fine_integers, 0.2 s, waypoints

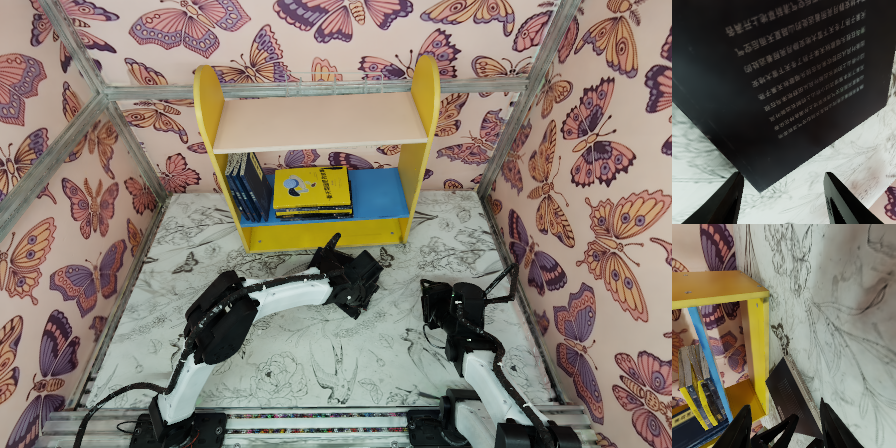R 293 -276 95, 83 22 -51, -50 -10 -86, 48. L 305 -123 35, 32 -32 -89, 65 -61 45, 60. Camera -130 -55 882, 64 0 -77, -1 -100 -1
29293,-27552,9495,-17194,13700,-7540,4795,30483,-12292,3493,24718,10696,2282,5956

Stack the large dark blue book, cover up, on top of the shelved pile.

29271,-27548,9478,-17194,13698,-7539,4811,30902,-12156,2904,24932,11112,2445,5970
